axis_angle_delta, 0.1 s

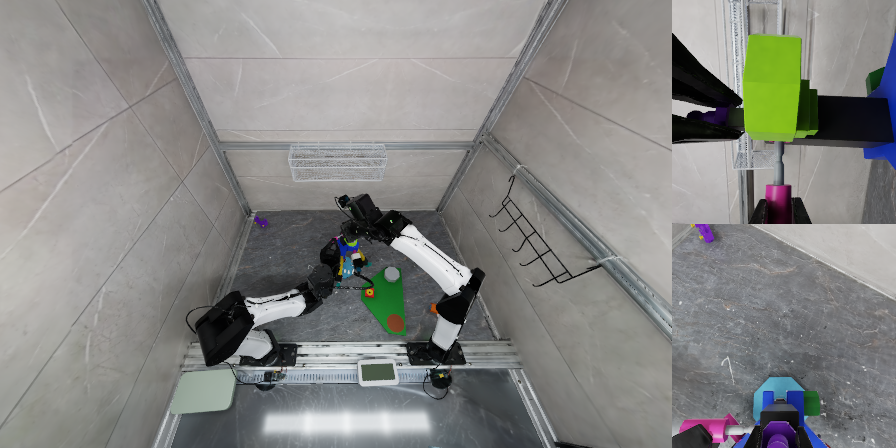R 360 22 317, 58 39 -72, 56 -83 0, 19. L 324 67 275, 98 -18 3, 3 -1 -100, 13. Camera -122 65 910, 65 -1 -76, -1 -100 0

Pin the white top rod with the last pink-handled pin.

right position: 0.1 0.2 0.4; rotation: 0.77 -0.62 0.15 1.1; gripper: 0.0
left position: 0.0 0.1 -0.5; rotation: 0.73 0.61 0.30 1.5; gripper: 0.0
